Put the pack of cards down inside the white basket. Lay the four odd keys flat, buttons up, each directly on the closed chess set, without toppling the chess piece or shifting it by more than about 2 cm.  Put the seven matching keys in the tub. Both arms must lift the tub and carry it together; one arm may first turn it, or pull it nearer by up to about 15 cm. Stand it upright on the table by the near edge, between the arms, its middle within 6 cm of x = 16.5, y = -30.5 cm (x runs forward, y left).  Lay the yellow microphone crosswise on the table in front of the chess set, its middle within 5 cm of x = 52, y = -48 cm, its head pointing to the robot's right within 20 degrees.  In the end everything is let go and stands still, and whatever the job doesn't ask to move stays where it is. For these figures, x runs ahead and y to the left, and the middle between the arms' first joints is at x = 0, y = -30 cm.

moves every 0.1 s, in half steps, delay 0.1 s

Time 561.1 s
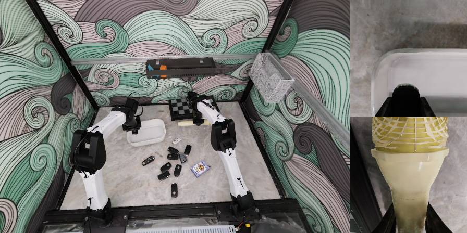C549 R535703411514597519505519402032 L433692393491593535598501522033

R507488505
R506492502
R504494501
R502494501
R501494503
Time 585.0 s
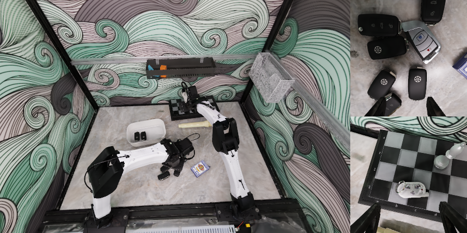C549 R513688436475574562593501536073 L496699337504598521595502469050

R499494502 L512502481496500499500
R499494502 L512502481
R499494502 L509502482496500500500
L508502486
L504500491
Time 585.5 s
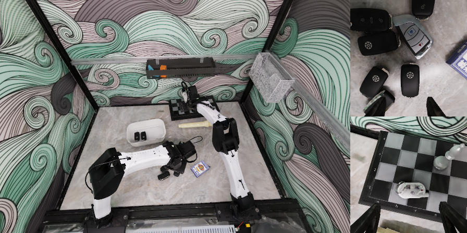C549 R513687436475574563593501536073 L499700333505598520594502467050

L501498496
L501496496
L501496498
L501496498
L501496498
L501496498
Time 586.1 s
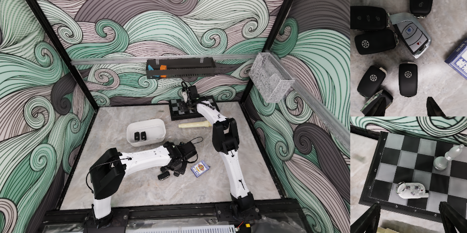C549 R513687436475574563593501536073 L499700333506598520595501468050

hold
L496500499
L496500499
hold
hold
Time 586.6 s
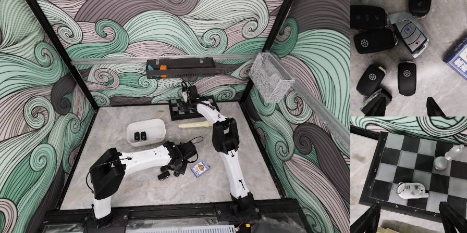C549 R513687436475574563593501536073 L499700333505598519595501468050

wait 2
L498524499
L497550497500502500500
L495566496
L494572498
L501554503
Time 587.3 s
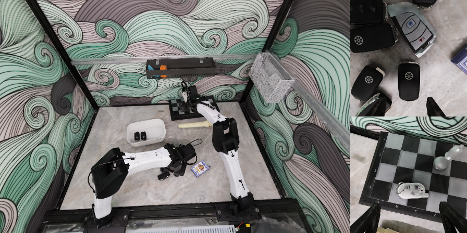C549 R513687436475574563593501536073 L498707332503598518595503468050

L507536505
L507524505
L504522501
L498520499
L496516499
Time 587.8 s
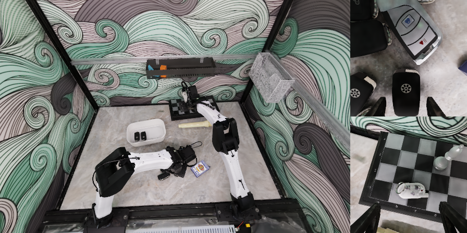C549 R513687436475574563593501536073 L499711333505598519595501468050

L494514498
L495512496
L495512496
L493512495
L493510497499502502471
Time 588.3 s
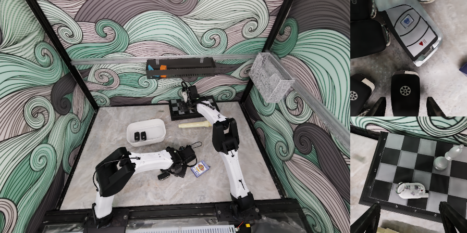C549 R513687436475574563593501536073 L499712333505598519595501468050

L496506499499502502471
L500502500500502500485
L500502500500502500490
L500502500500500500490
L500502500500500500490
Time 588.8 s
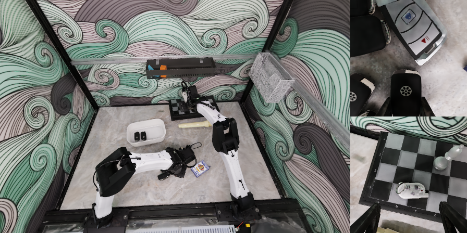C549 R513687436475574563593501536073 L499712332505598519594501467033

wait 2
L500484500
L500466500
L499438504
L496410509
R500502478 L489400532501494496490
R497502458 L478400551502490494490
R497502432 L465410568501484496490
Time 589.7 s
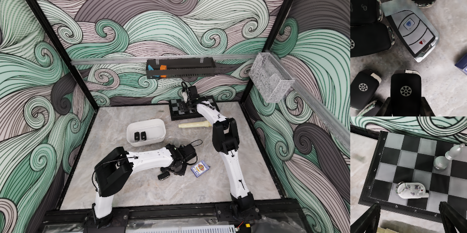C549 R514689435475575562593501536073 L498706334504598517595502468033

R493476424507500503500 L460418570503484499490
R484452425515500506500 L459426566503484499490
R476446428518500509500 L460432564501484498490
R478456431516502508500 L459440566500482500490
R483474429512504507500 L459444568500480500490
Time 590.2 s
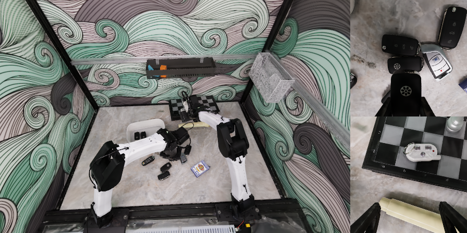C549 R514692416476577559593501537073 L491694350503598519598501481033

R488484427510504506500 L459456568500480500490
R489488423509504506500 L456464564497480501490
R489486423510504506500 L455466566497480503490
R489482425511504504500 L458466569499478502490
R489484425511504504500 L456470569499478502490
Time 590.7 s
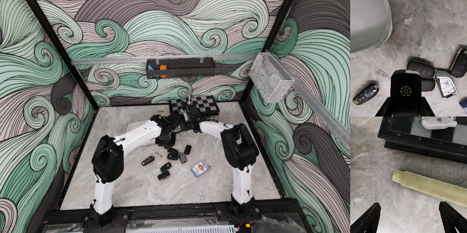C549 R513695400476577559593500537073 L484689366501598519600500495033

R489488425510504506500 L455472566499478502490
R492492422510504506489 L452478567499478502490
R494494422509506506489 L451480569499478502490
R494494422509506506493 L451486569499478502490
R493494424509506506500 L452490567499480502490
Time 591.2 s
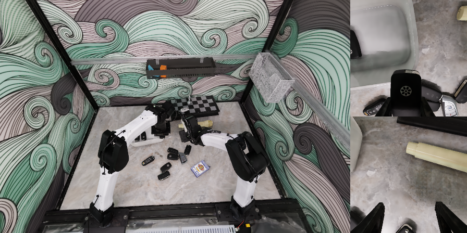C549 R512697383476576560593500537063 L476688381498598519600500509033

R496496421509506506500 L454500563499480502490
R496498421509506506500 L453506561499482502490
R499500420507506505500 L457508554501484503490
R499500420507508505500 L462510547501486503490
R501500421507508505500 L475500527501490503490
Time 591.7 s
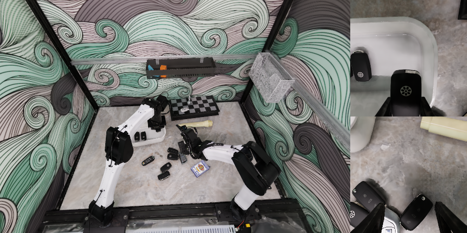C549 R510699367475575561593500538063 L469693394496598518598501519033

R502500423507508505500 L484490513502494501490
R506498446505508504500 L490480503
R509496454505510504500 L493478502
R510498459505510504500 L493478502
R510502452504508501500 L492478503
